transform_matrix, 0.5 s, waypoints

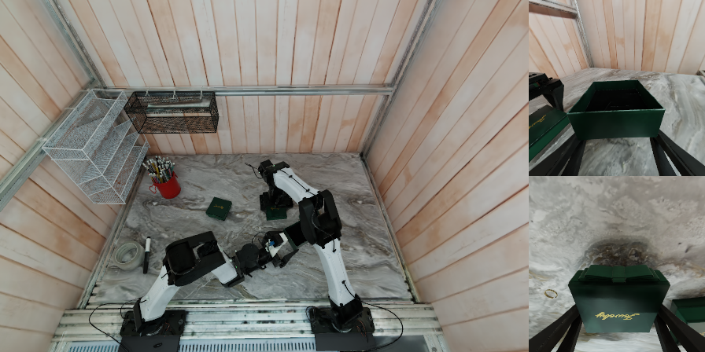R 402 -108 41, -2 -1 -100, 8 -100 0, 84. L 247 -151 69, 50 -86 -9, -87 -49 -9, 79. Camera -116 -65 913, 63 0 -78, -1 -100 -1
right matrix: 0.996 0.081 -0.021 0.402 0.081 -0.997 -0.006 -0.108 -0.021 0.004 -1.000 0.041; gripper: 0.084
left matrix: -0.033 -0.867 0.498 0.247 -0.127 -0.490 -0.862 -0.151 0.991 -0.092 -0.094 0.069; gripper: 0.079

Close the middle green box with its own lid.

right matrix: 0.987 -0.159 -0.016 0.372 -0.158 -0.987 0.023 -0.127 -0.019 -0.020 -1.000 0.150; gripper: 0.081
left matrix: -0.037 -0.869 0.493 0.247 -0.126 -0.485 -0.865 -0.151 0.991 -0.093 -0.091 0.068; gripper: 0.075
